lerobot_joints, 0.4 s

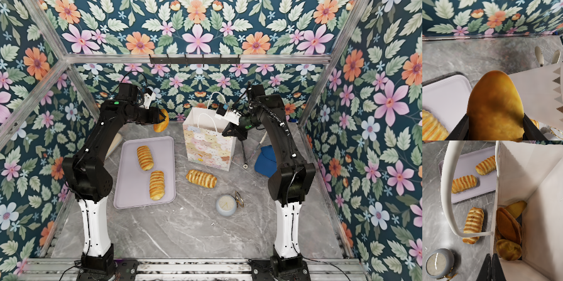R joints 11 123 136 -83 -41 -61, 434 -115 267, 12 69 -72, 98 -20 -2, 2. L joints -6 126 129 -54 26 -7, 546 166 236, 50 -49 -71, -27 -87 41, 51. Camera -105 -61 893, 63 0 -78, 0 -100 0
{"right_j1.pos": 10.6, "right_j2.pos": 123.2, "right_j3.pos": 135.8, "right_j4.pos": -82.8, "right_j5.pos": -40.8, "right_j6.pos": -60.8, "right_grip.pos": 2, "left_j1.pos": -6.3, "left_j2.pos": 125.8, "left_j3.pos": 128.8, "left_j4.pos": -54.3, "left_j5.pos": 26.2, "left_j6.pos": -7.4, "left_grip.pos": 54}

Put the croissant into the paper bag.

{"right_j1.pos": 10.6, "right_j2.pos": 123.2, "right_j3.pos": 135.8, "right_j4.pos": -82.8, "right_j5.pos": -40.8, "right_j6.pos": -60.8, "right_grip.pos": 0, "left_j1.pos": -3.7, "left_j2.pos": 120.8, "left_j3.pos": 126.5, "left_j4.pos": -39.7, "left_j5.pos": 52.3, "left_j6.pos": 8.9, "left_grip.pos": 10}
